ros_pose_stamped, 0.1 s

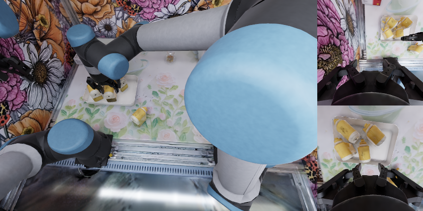R 245 260 119, -1 -1 -100, 12 -99 0, 56. L 160 503 290, 0 0 -100, -1 -100 0, 85. Camera -120 10 689, 47 3 -88, 7 -100 0
right_pose: {position: {x: 0.2450, y: 0.2599, z: 0.1191}, orientation: {x: 0.998, y: 0.058, z: -0.005, w: 0.002}}
right_gripper: {position: 0.0563}
left_pose: {position: {x: 0.1602, y: 0.5032, z: 0.2901}, orientation: {x: -1.000, y: 0.003, z: 0.001, w: 0.000}}
left_gripper: {position: 0.0848}

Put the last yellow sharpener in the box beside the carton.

right_pose: {position: {x: 0.2379, y: 0.2494, z: 0.1342}, orientation: {x: 0.999, y: 0.036, z: 0.000, w: -0.001}}
right_gripper: {position: 0.0566}
left_gripper: {position: 0.0850}
